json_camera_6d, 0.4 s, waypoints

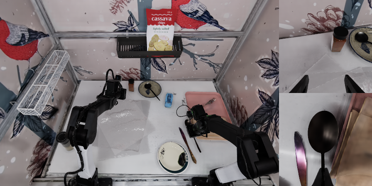R 318 243 905, -2 46 89, 98 -17 11, 5. L -129 -16 1005, 16 -24 96, 98 15 -13, 62. Camera 887, 0 -64 -77
{"right": {"position": [0.318, 0.243, 0.905], "rotation": [-0.201, -0.870, 0.450, 0.979, -0.170, 0.109], "gripper": 0.005}, "left": {"position": [-0.129, -0.016, 1.005], "rotation": [0.110, -0.960, -0.258, 0.981, 0.146, -0.127], "gripper": 0.062}}

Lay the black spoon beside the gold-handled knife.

{"right": {"position": [0.314, 0.244, 0.917], "rotation": [-0.185, -0.898, 0.398, 0.982, -0.149, 0.119], "gripper": 0.000}, "left": {"position": [-0.129, -0.016, 1.005], "rotation": [0.109, -0.960, -0.260, 0.981, 0.146, -0.127], "gripper": 0.062}}
